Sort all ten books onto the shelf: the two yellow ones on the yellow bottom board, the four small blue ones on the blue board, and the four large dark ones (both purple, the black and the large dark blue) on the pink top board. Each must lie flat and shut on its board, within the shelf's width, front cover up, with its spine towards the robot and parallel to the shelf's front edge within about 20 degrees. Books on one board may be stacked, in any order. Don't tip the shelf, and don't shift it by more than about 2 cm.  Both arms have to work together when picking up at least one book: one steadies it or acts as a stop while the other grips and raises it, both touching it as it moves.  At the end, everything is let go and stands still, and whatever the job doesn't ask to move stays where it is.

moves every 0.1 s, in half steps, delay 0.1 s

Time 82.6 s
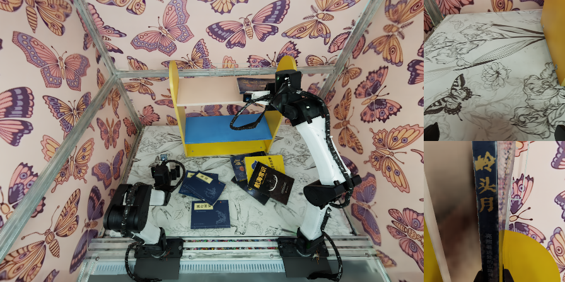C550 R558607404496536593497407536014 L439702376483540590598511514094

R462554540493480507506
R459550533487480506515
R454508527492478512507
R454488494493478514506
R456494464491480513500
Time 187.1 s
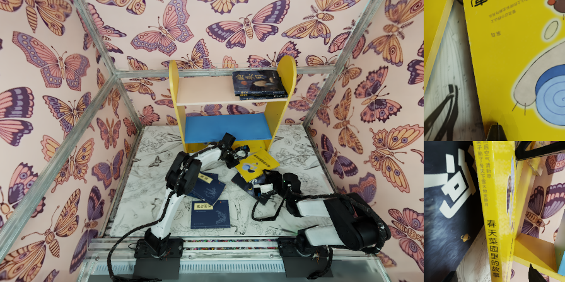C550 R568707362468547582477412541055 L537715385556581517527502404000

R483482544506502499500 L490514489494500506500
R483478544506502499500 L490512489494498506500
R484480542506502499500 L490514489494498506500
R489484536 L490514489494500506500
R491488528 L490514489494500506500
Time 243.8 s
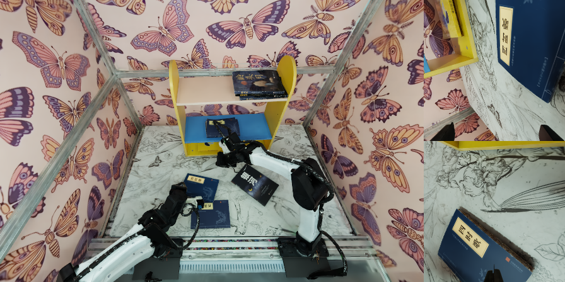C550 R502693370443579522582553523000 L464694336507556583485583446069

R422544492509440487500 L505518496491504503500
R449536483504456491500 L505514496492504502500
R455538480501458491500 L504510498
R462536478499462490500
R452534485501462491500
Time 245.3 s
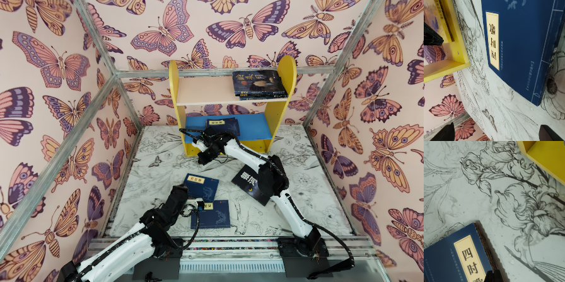C550 R480701376443582504561539569000 L465697335509560580482579442069

R493528471491490496500
R495526471491492496500
R494526472491494496500
R494526472491494496500
R495524475491496496500
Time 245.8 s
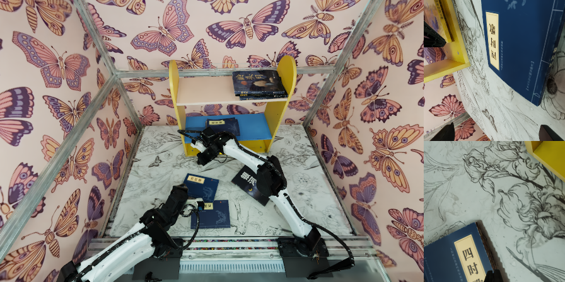C550 R480701376444583502559539571000 L465697335509560580482579442069

R497522483492498497500
R501514491
R504506498
R504502501
hold
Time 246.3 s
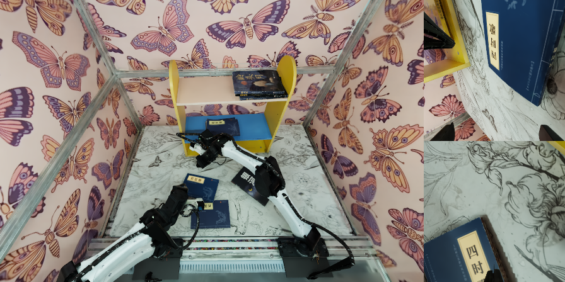C550 R479704373445583498558540571000 L465697335509560580482580442069

hold
R501498503
R501496503
R501496503
R501496503
R499494504
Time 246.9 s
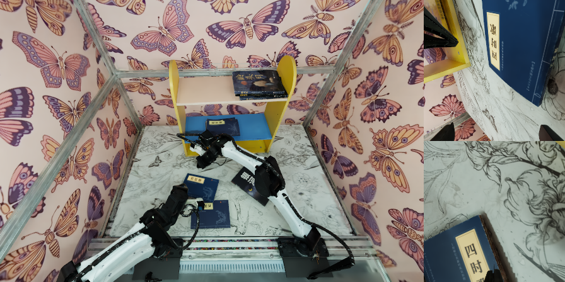C550 R479705372445584498559540570000 L465696335509560580482580442069

R498492503
R498492503
R498492503
R498492503
R498492503
R498492503
R498492503
R498492503
R498518503 L501514503
R496544502 L501530506
R497568501 L503546507
R500570500 L502556504
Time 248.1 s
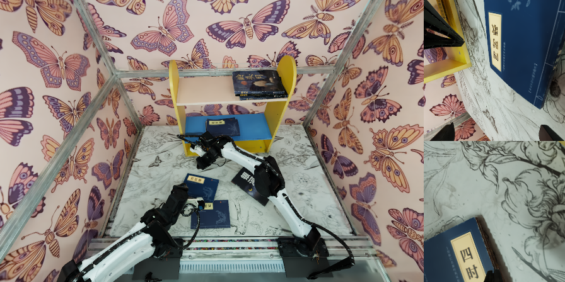C550 R479709372445584498559541570000 L465698336508559580483580442069

R497548505 L505538503
R496540507 L507532507
R495538504 L509530508
R500540500 L507534504
R502542497 L506532502
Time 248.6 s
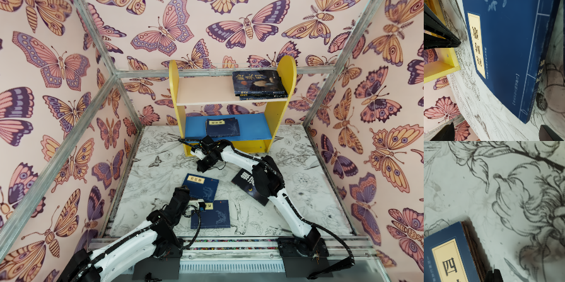C550 R478714373443582499558540571000 L465706337507560580482579442069

R505542496 L507524504
R505542496496500495500 L507522504
R506544494496500495500 L506524502
R506544494494500494500 L509522501
R507544493494500494500 L509522501
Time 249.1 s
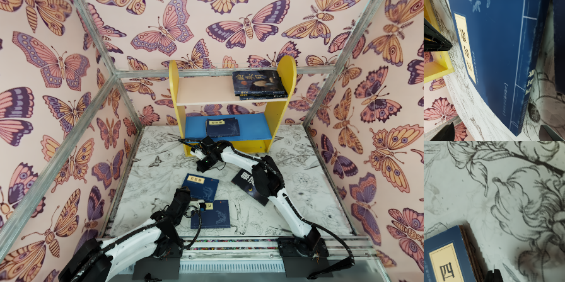C550 R478715373442582500558540571000 L465710338506560580482579442069

R509540494494500494500 L509522501
R507540493494500494500 L507516500
R507540493494500494500 L507510497501504496500
R507536493494498494500 L506506494501504496500
R506528494496500495500 L505508492
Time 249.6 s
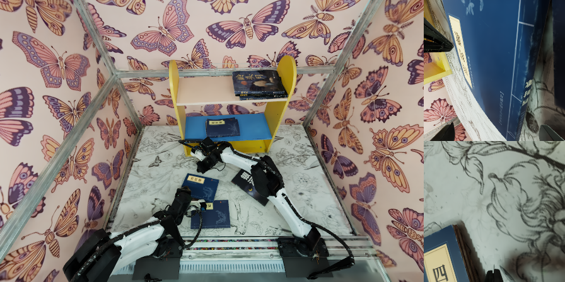C550 R478718373443582499558540571000 L466712339506559581483580443069

R505512496 L504512491
R505508496 L502512489496504499500
R507508497 L503510492
R507510497 L503506495
R507508497 L502508494
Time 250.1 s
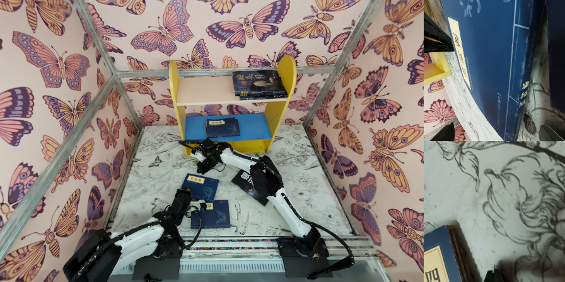C550 R478719373443582499558541570000 L466713339507559580483580443069

R507508497 L501506496
R507508497 L501504496
R507508497 L498504496
R507508497 L498504496
R507508497 L498506496
R507508497 L498506496
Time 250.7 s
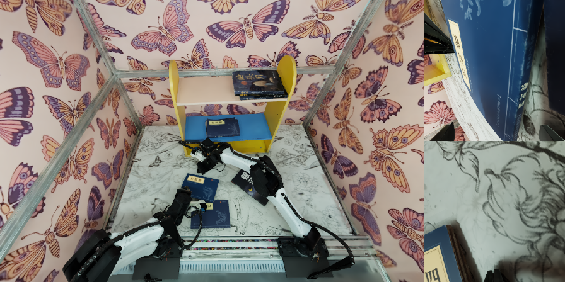C550 R478719373443582499558541570000 L466713339508559580483580443069

R507508497 L497504498
R505508496
R505508496
R503504485 L499502504
R501500477 L502502508
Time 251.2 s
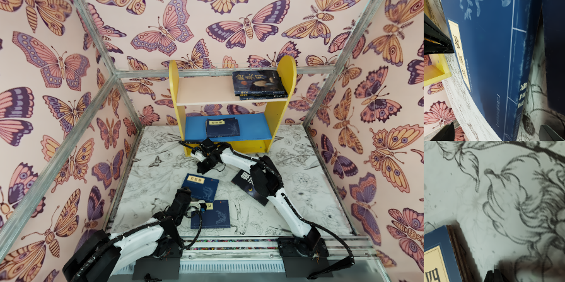C550 R478719373443582499558541570000 L466713339508559580483580442069

R500500474 L506502520
R500498471 L509502530
R500498471496498495500 L511502538
R500498471494498494500 L514502538
R499498473494498494500 L514502538
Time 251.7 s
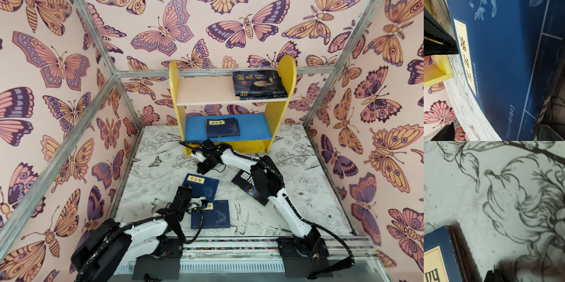C550 R478719373442582501558540571000 L467713343507559581484580443069

R500500474494498494500 L515502536
R500500474494498494500 L513502528
R499500473494498494500 L511502519
R499500473494498494500 L505506508497506501500
R500498471494498494500 L503508502496504502500
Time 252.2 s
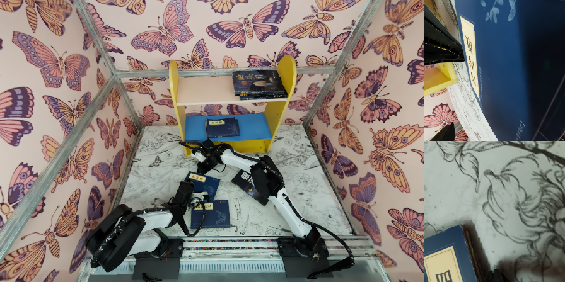C550 R478719373442582501558540571000 L469713349507559581484580443069

R500500471494496494500 L501508498496504502460
R500498471494496494500 L501510496496504502460
R499498473494496494500 L502502501500502500460
R500498471494496494500 L503492507506500499470
R500500471494496494500 L503492507506500499477
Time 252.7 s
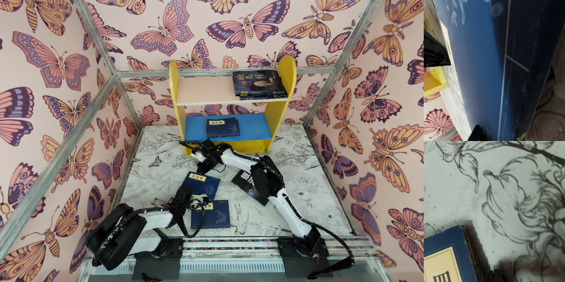C550 R478719374443582502559539571000 L469715348508561579482579441022

R499500466491494496500 L498506496499500502480
R496498462489494498500 L494522487492500505484
R496498459487492498500 L488538475485500509488
R496500459487492498500 L481536459481500511490
R496500459487492498500 L477520451482500510490
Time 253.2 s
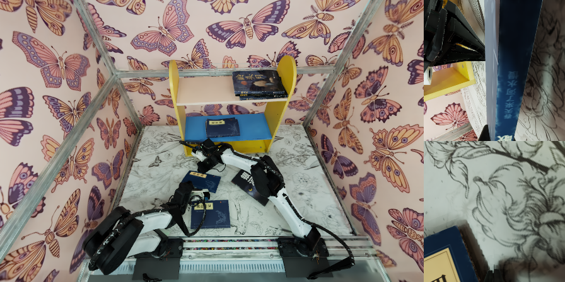C550 R479719375444582505561537571000 L471708351510551585487586450010

R496500462487492498500 L476508456482500512490
R497500467489494498500 L480496472483500511491
R507464490491496496500 L489478491497498505491
R513430506492496497500 L495458504509498501491
R529396502496496499500 L500438507527498496491
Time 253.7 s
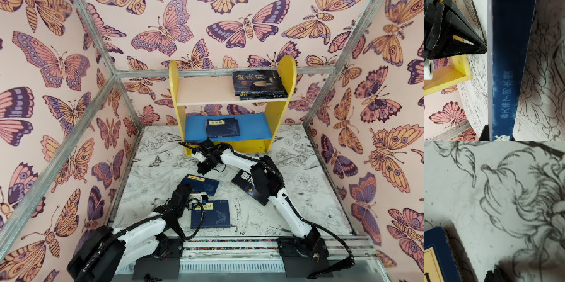C550 R480719372446584500561539569000 L468706346510555583485583447010

R537368505502496508500 L503418514542498491491
R543372497505496510500 L502426516540496490491
R534366499509498515500 L500440519532496492491
R518370502513498520500 L502448523524494492491
R505384503515496521500 L502452523522494493491
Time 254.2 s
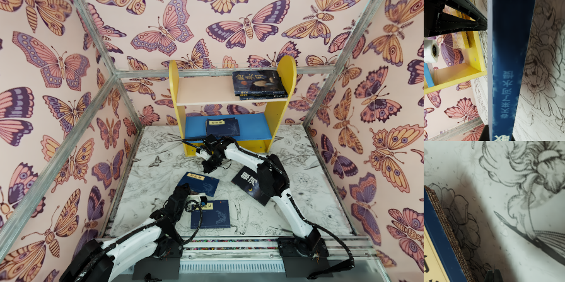C550 R488710368453588494563539567000 L468700345512546588485589456010

R501402506513496520500 L503454521520494491491
R499410509513498520500 L503456521519494493491
R500412512513498520500 L503460517517496492491
R497408515515498521500 L505466515513498492491
R496402517516498523500 L505474510510498492491
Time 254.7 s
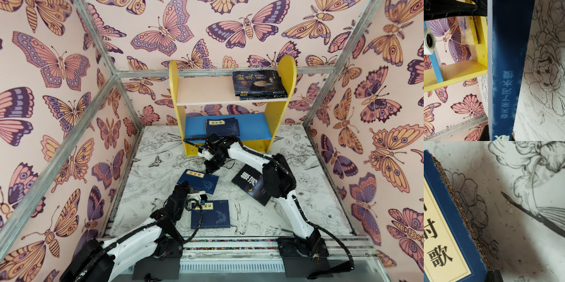C550 R492707365453588493563539567000 L468698347511541590486591460010

R495404516515498521500 L505480508506500494491
R492410516515498521500 L504484505505500496491
R489418517513498520500 L502488504
R489422517513498520500 L502494504
R488422518513498520500 L502494504
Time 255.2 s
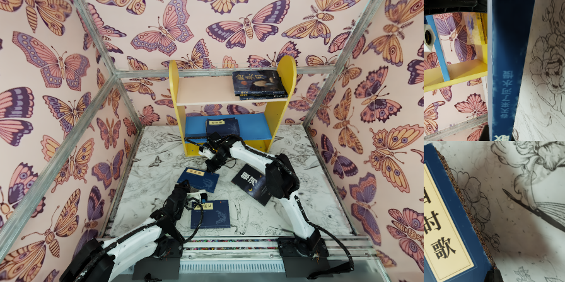C550 R493704365452588494563539568000 L468696347511539592487592463010

R488422518513498520500 L503494502
R488422518513498520500 L503492502
R489428517513498520500 L503494502
R488444514512498515500
R488468511508498510500 L501504498
R490494508504500505500 L499504497
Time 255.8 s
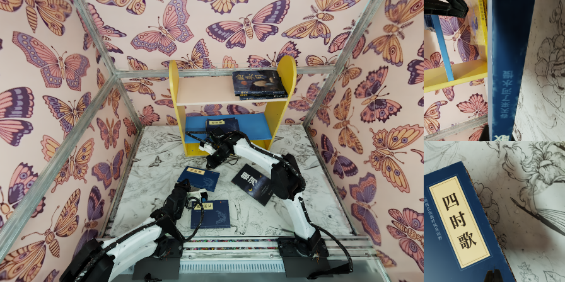C550 R492694366446584497559541570000 L469694348512537592488593464010

R493504507 L499504497
R493506507 L498506499
R497506505 L498508499
R498508503 L499506497
R499508502 L501504498
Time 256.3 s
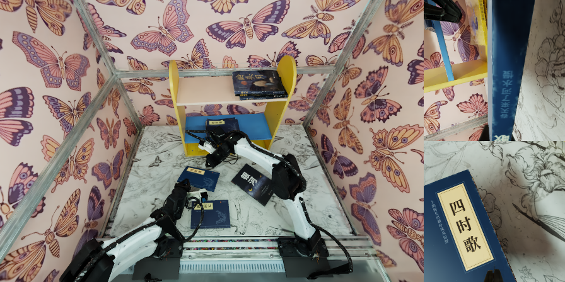C550 R491693367444583498558541571000 L469694348512537592488593464010

R499508502 L499504497
R499508502 L498506499
R499508502 L498504499
R500510500 L499506497
R501512498 L501504498
R501512498 L501504498
R501512498 L498504499
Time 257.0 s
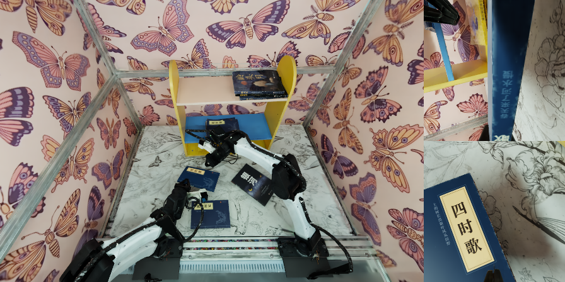C550 R491693367444583499558541571000 L469694348512537592488593464010

R501508498
R501504498
hold
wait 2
R529494493500512500500
R558486485501526503500
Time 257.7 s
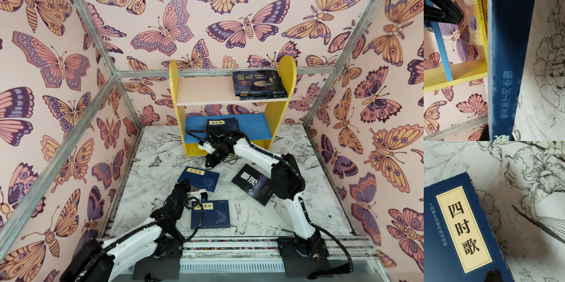C550 R491694367444583498559541570000 L469695348512538592488592464010

R560480484502528504500
R564444497510534511500
R560422511518540516500
R553436506515534514500
R560444503513536513500
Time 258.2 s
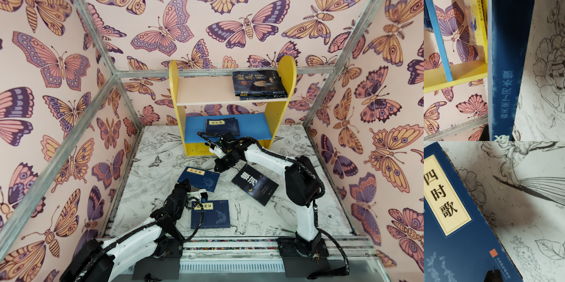C550 R504695362446584505570542557000 L469695348512538592488592464010

R565450502513540513500
R560462499511534509500
R555456503511534509500 L517480511503494499491
R548452507514532512500 L535460523506490499491
R558460499511534509500 L550436537509486497491
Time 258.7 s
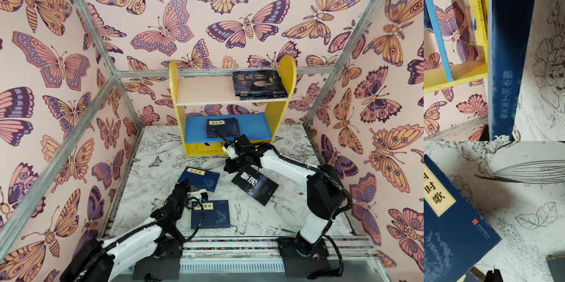C550 R515690360445581518579544543000 L470695348512538592487592463010

R549466501510528507500 L532436535512482493491
R548464503512528508500 L525434535512478493491
R552466501512530508500 L525430535513476494491
R564468494510534507500 L536426540512476496491
R550468500510526507500 L522442531509480497491
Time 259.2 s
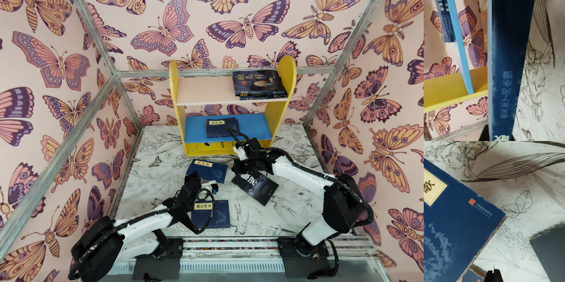C550 R524687357447580529584545530000 L481685354508535593489593466010

R549464501513528506500 L519444529509478497491
R553470499513530506500 L522444529510476499491
R565472495511534505500 L535436535510476499491
R553472499511526505500 L523446527508480498491
R552470501511528505500 L520444528510478499491
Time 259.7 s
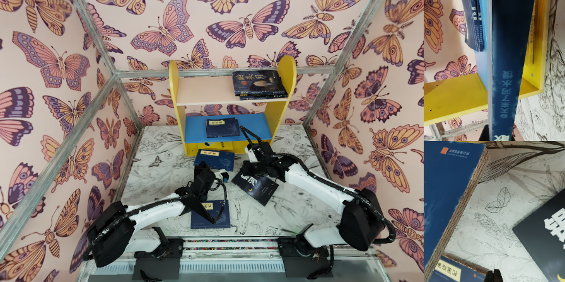C550 R534683355451578539587546517000 L490674361501530595494595470010

R557478497509530504500 L522444529509478501491
R569480490509534504500 L535438535509478501491
R557480494509528504500 L522448524507480500491
R537484498508518503500 L519450529509480501491
R522494500504510501500 L518454538508478503491
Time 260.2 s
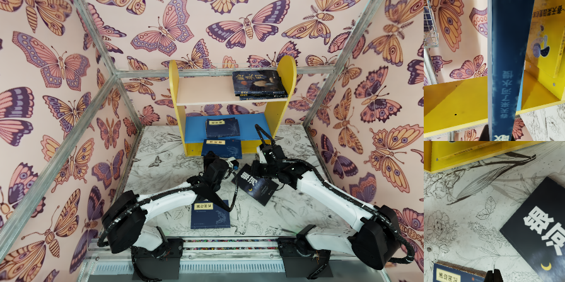C550 R542679354456574550587549505000 L499663368494525597498597475010

R516502501501508498500 L524454544507480504491
R514502500502506497500 L511470560505484503491
R514502500502506497500 L495486571503486502491
R513502499 L486502584502488504491
R511502498 L489502564502494504491
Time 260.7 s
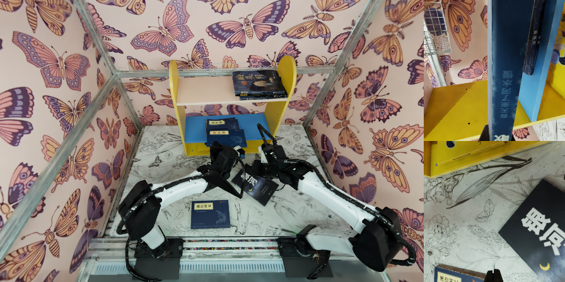C550 R543678354457574551587548503000 L503659378486523596499597477010

R508500498 L499496564
R506496499 L505490570
R503496499 L507488588506502494491
L501490572505500496491
L500496569505500496491
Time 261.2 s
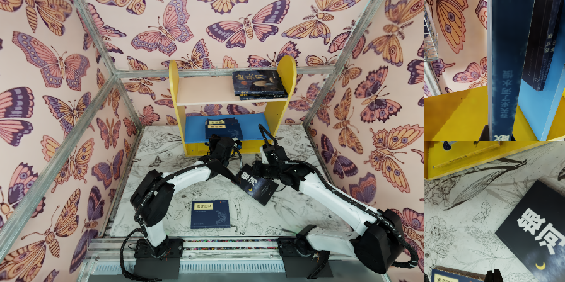C550 R545678354458574553588548502000 L502662391484524596497597476010

L503498572507502497491
L505500580507502497491
L500514581507502497491
L500524577507502497491
L503530562507502497491
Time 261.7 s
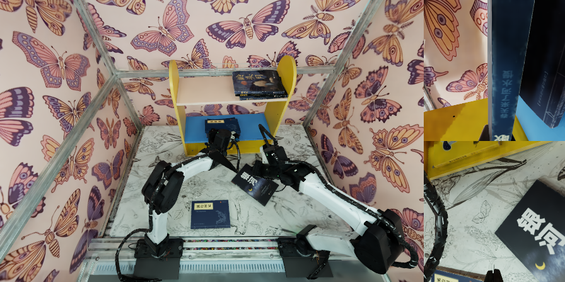C550 R545678354458574553588548502000 L501667406483524596497597475010

L505530551507502497491
L504522534502502497514
L502524523493502500509
L499520516476500501522
L498514513460500500513
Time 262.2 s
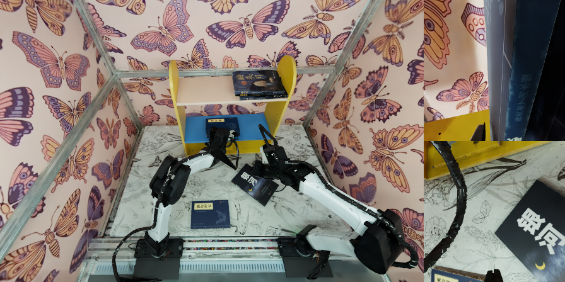C550 R545678354458574553588548502000 L502673414485525596499597475023

L496512509465500499508
L493526500473500501500
L490548460472500506500
L493546431471500507500
L495534413472498506500
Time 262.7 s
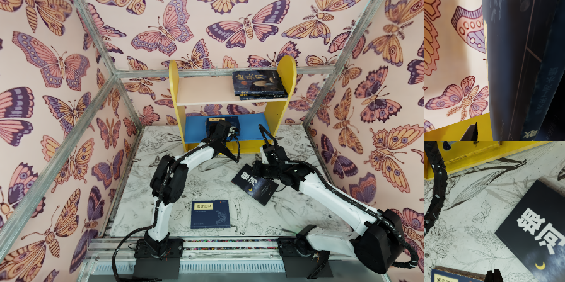C550 R545678354459574553588548502000 L502673415485538591501593462033

L495510423481498504500
L493498426486498503500
L487496436491496503500
L482498440492494505500
L481496449494494506500
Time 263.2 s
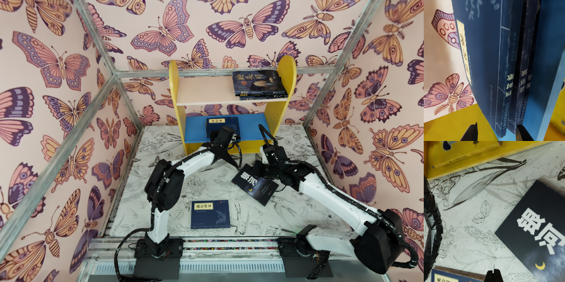C550 R545678354459574553588548502000 L504674403487546588501589454033

L482496455496494507500
L480496461496494507500
L478496464496494507500
L480496465496494507500
L480496465497494508500
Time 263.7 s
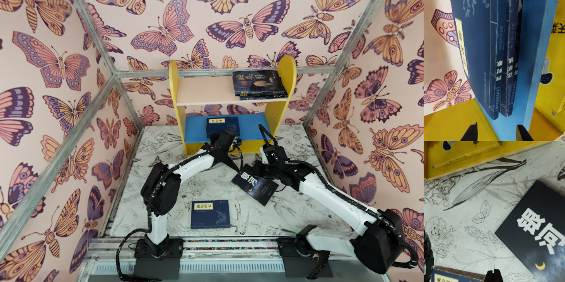C550 R545678354459574553588548502000 L504673397488547587502588453033

L481498466497494508500
L481500471497494508500
L479500477497494508500
L479500481497494508500
L478500483497494508500
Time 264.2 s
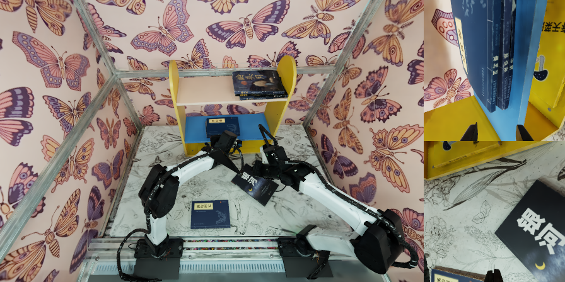C550 R545678354459574553588548502000 L504672395488547587502588453033

L479500484497494508500
L479500484497494508500
L483500486498496506500
L489500491
L493502496
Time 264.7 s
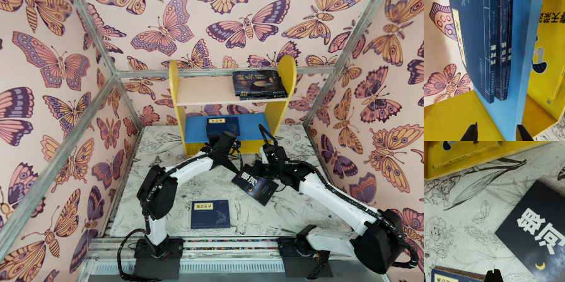C550 R545678354459574553588548502000 L502672393485547587501588452033

hold
hold
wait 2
R480510480493502503514
R460518459488502504511
R445526442482506505508
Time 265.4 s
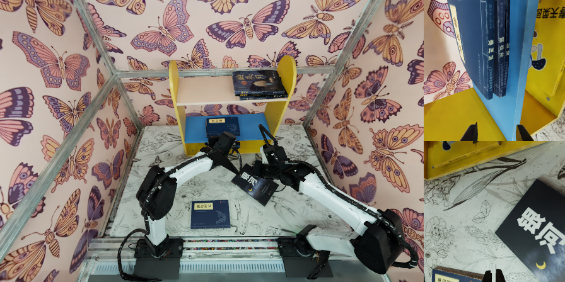C550 R544679353458575552587548501007 L501672392484547587500588452033

R457522455486506503500
R462524459484512502510
R462530456483514501510
R450536446480514501506
R465532458484512499500
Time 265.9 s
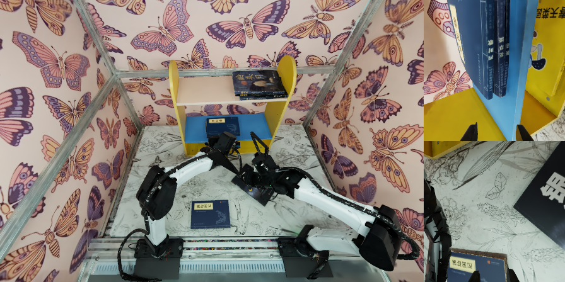C550 R533682342455577545585552497020 L501672392484547587500588452033

R469534460482516498512
R464534457483516496512
R450538446481514497506
R463528462485514497500
R463520466487516498511
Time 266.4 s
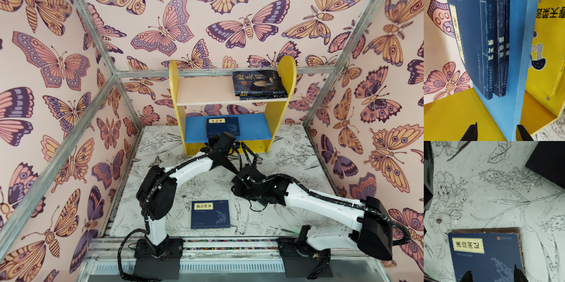C550 R523688331456582536585551488032 L501672392484547587500588452033

R456516464488518500511
R442518450487516498506
R455510466491514499500
R456508469491516499510
R452510464489516498510
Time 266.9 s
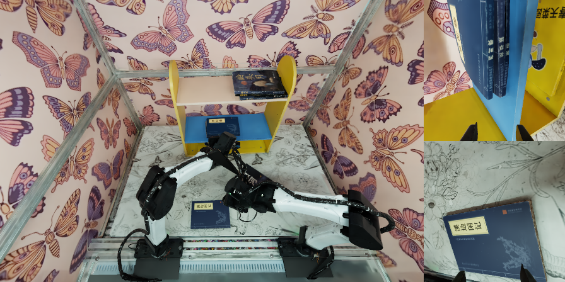C550 R515694321458586530585549479044 L501672392484547587500588452033

R439516451488516497505
R455514463491514496500
R459516464491516496500
R456516462491516496500
R442522450489516495500
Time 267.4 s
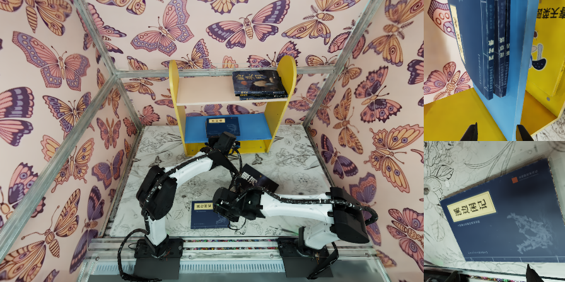C550 R505697313460588524583546469051 L501672393484547587500588452033

R457518460492512495500
R460520462492514495500
R459522461493516493500
R448528452491514492500
R465524463495512492500
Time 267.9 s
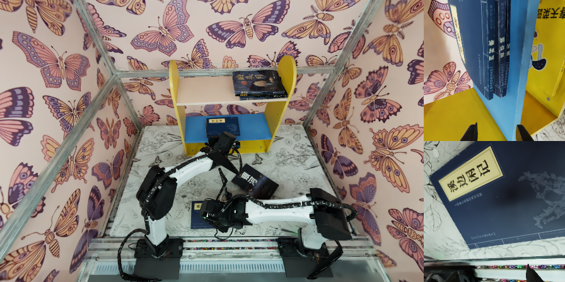C550 R495701303463591519582542461051 L501672393484547587500588452033

R486534481497510493500
R499538494500508493500
R497546498502506494500
R498550496502504494500
R501548496503502495500
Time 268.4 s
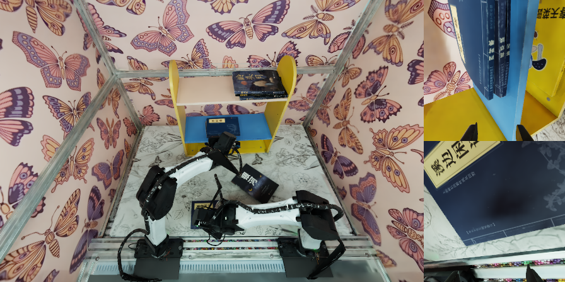C550 R491706299465592517581539456051 L501672393484547587500588452033

R501540496
R499536497
R499534497
R502536497503500495500
R502536497503500495500
